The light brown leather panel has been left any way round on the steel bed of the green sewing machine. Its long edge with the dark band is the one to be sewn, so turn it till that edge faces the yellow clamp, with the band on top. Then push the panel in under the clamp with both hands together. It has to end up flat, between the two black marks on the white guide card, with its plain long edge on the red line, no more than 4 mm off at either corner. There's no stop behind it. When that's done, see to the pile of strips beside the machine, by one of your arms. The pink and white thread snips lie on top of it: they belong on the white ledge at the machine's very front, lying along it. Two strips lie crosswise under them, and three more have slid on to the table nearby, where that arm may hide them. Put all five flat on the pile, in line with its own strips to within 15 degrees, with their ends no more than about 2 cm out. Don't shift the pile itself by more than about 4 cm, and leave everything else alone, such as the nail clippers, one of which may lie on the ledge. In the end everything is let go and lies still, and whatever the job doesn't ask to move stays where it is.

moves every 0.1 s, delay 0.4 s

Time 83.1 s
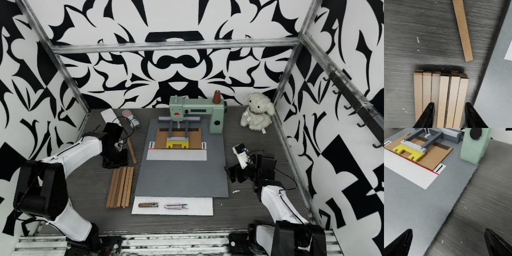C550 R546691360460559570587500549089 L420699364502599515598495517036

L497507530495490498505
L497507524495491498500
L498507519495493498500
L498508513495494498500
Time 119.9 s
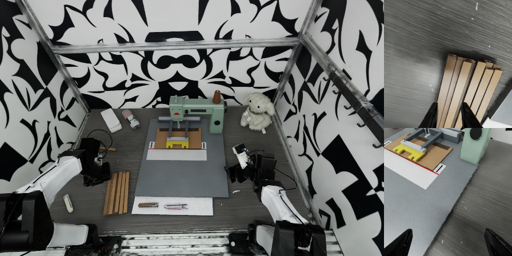C550 R546691360460559570587500549089 L404700347500599517593494537027

L479500534499479497500
L481500530499481498500
L479501531499480497505
L479501530498479497505
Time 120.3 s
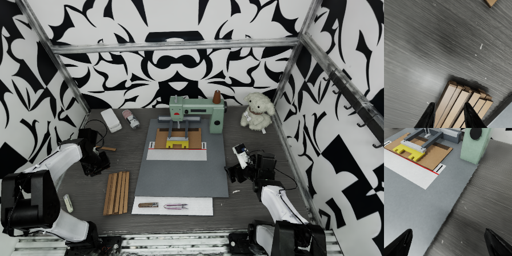C550 R546691360460559570587500549089 L399700357499599517585492552034

L480502526498481498500
L479503528498480498500
L479503527497478497500
L480503524497481498500
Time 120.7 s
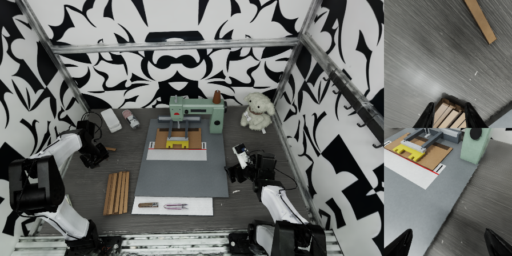C550 R546691360460559570587500549089 L393699369499599517573489568037

L478504525497479497506
L479505523495479497506
L481505522495481497500
L482506519496482497500
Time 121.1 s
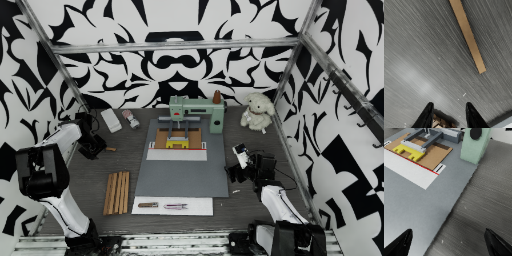C550 R546691360460559570587500549089 L388699380498599516558488580038

L485506512495484497500
L485506511495485497500
L487506510495487498500
L489507506495489498500
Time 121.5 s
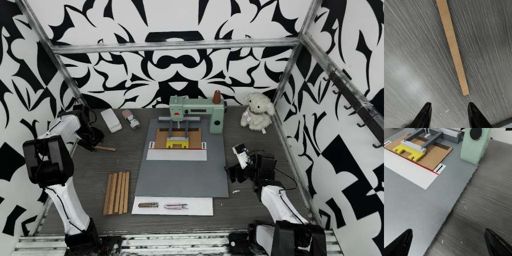C550 R546691360460559570587500549089 L382699390498599515542487590043

L492508501495492498500
L492508499496493499500
L491508500496493499500
L491508503496493499500
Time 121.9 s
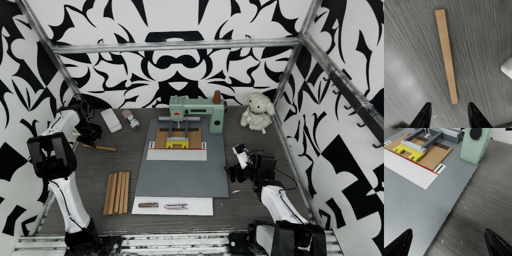C550 R546691360460559570587500549089 L378698396498599514530487594043

L490508505497493499500
L490508503496493499500
L491508499496494499500
L493508498496496499500
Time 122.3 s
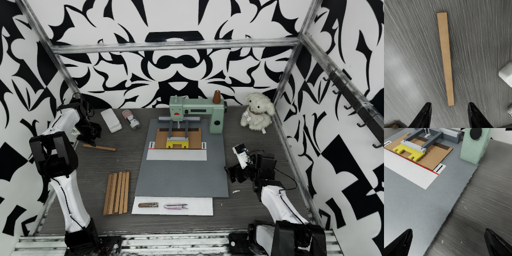C550 R546691360460559570587500549089 L377698398498599512525488596043

L494508495497497499500
L495509495497498499500
L495509496497498500500
L495509496497498500500
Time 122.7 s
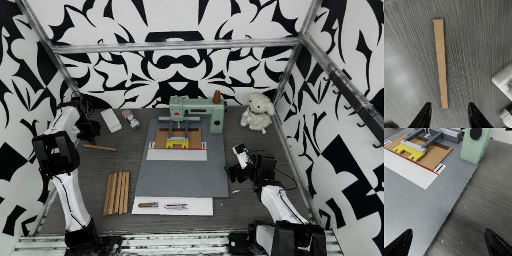C550 R546691360460559570587500549089 L376698400498599512520488597043

L496508496497499500500
L497506497
L498502498
hold
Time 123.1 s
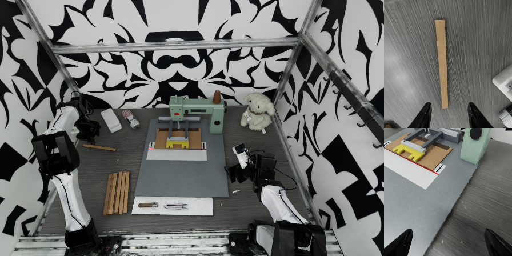C550 R546691360460559570587500549089 L375699400498599512519489598043

hold
hold
hold
hold
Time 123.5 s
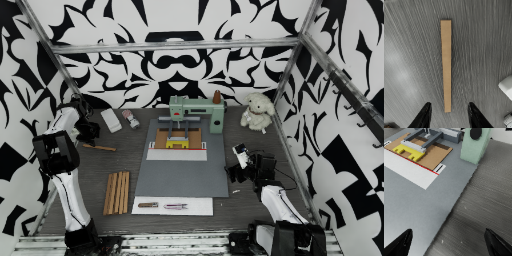C550 R546691360460559570587500549089 L375701399499600509518491598043

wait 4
L500510501498499499500
L500521502496499499500
L500522501496499499500
L501526499495498498500
L501523499496498498500
L501521500496498499500
L500517501497498499500
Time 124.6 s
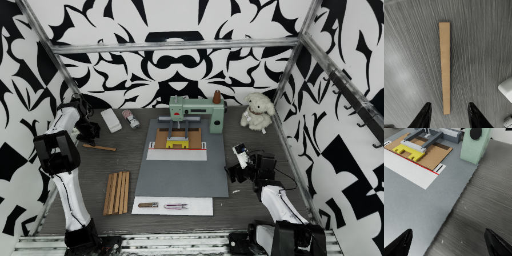C550 R546691360460559570587500549089 L374703400499600508518493598043

L501515501
L501513500498499499500
L501512500
L501512500
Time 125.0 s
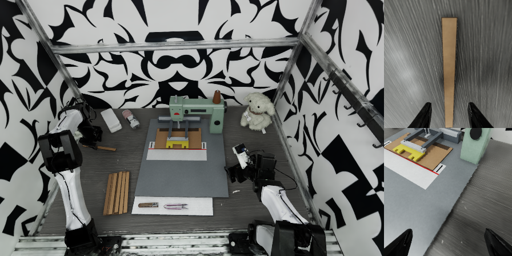C550 R546691360460559570587500549089 L374709399500600503517497599043

L501512500498499499500
L501512501
L501512501
L501510499
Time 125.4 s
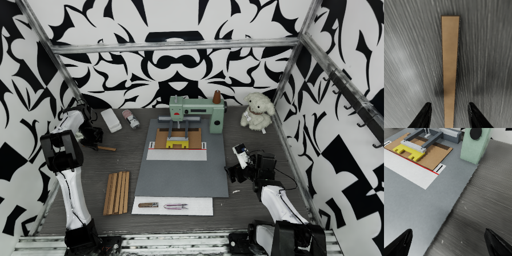C550 R546691360460559570587500549089 L374712399500600501516499599043

L501507500
L501507500499499499496
L501507500
L501507500499499499492
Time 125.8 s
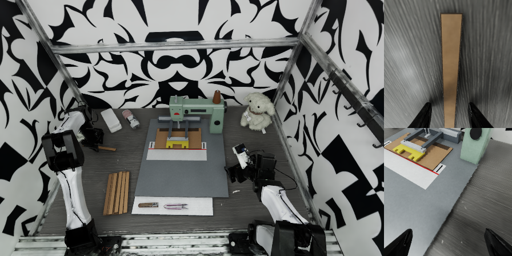C550 R546691360460559570587500549089 L374714399501600500516500599043

L501506499499500499492
L501504499499500499492
L501504499499500499492
L501504498499500499492
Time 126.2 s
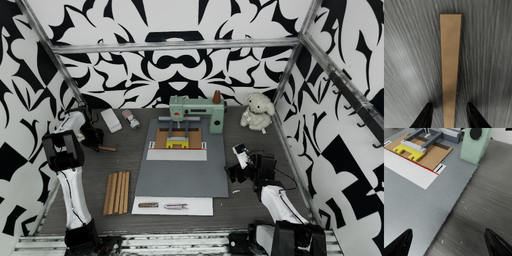C550 R546691360460559570587500549089 L374715400501600500516500599039

L501504497499500499492
L501504497499500499492
L501504496499500499492
L501504496498500499492
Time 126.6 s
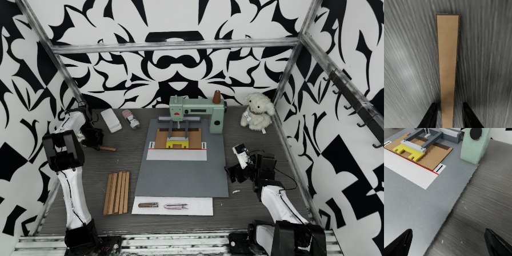C550 R546691360460559570587500549089 L374715400501600501516499599027

L501504497499500499492
L501504497499500499493
L501504497499500499495
L501504497499500500495
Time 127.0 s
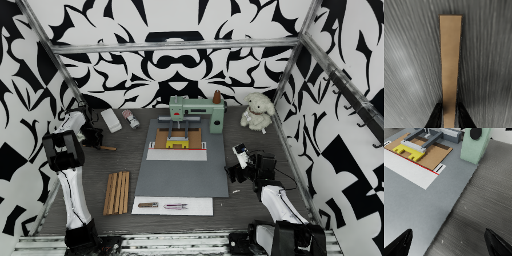C550 R546691360460559570587500549089 L374715400501600501516499599016

L501504497499500499506
L501504497
L501504497
L501504497
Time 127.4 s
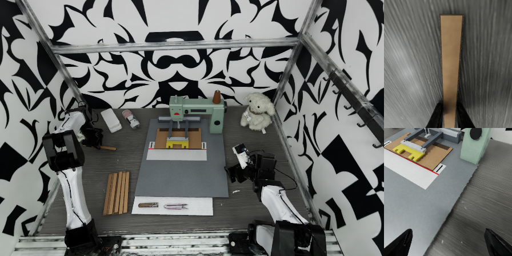C550 R546691360460559570587500549089 L374715400501600501516499599015

L501504497
L501504497
L501504496
L501504497
L501504497
L502504497
L501504496
L501504497
L501504497
L501498497
L501492497500500500500
L501482497502500501500
L501472497504500501500
L501461497505500501500
L500450500508500502500
L501441501511500503500
L502434499513501504500
L507439491512508504500
